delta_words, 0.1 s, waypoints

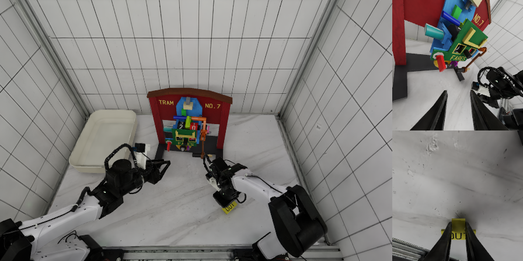R 124 852 330, 0 100 4, 77 -2 64, 21. L -122 683 413, 70 25 67, 68 -53 -51, 40. Camera 880, 0 76 64, 100 0 0

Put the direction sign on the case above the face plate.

R left 17 up 56 away 5 tipaway 11 ccw 1 tipright 4 close 21 L right 0 tipaway 0 open 1
